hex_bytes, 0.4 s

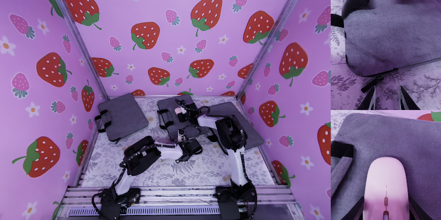R 116 831 644, -33 67 67, 90 0 44, 58. L 92 847 415, -2 70 71, 100 -2 5, 34. Camera 879, -1 77 64, 100 1 0

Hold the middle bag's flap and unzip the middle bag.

7D67FD82F8008008007237D2802837800800800A4A
